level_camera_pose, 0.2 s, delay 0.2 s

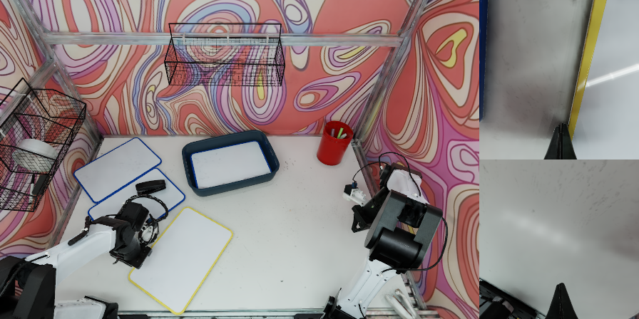R 365 813 404, -29 95 -10, 90 31 30, 0. L -325 870 327, -10 99 8, 90 12 -41, 0. Camera 883, 0 76 65, 100 0 0
R591703351471595490590531530000 L419717332490599508590512459000

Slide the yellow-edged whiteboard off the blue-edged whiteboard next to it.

L429718319490599502599511487000
